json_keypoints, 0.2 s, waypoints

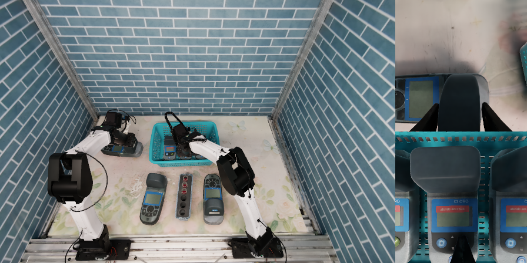R 433 -20 55, 43 3 -90, 5 -100 -1, 0. L 473 285 98, 49 -6 -87, -11 -99 0, 54. Camera -131 -52 890, 64 -2 -76, -2 -100 1
{"right": {"points": [381.4, -24.2, 162.9, 432.5, -10.4, 54.7, 433.5, -30.4, 54.5]}, "left": {"points": [414.1, 292.4, 202.5, 469.4, 248.3, 98.7, 477.6, 322.3, 98.3]}}

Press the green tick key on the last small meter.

{"right": {"points": [379.4, -25.8, 196.0, 434.0, -9.2, 90.0, 435.1, -29.2, 89.4]}, "left": {"points": [414.0, 292.2, 202.2, 469.7, 252.0, 98.4, 477.1, 318.0, 98.1]}}
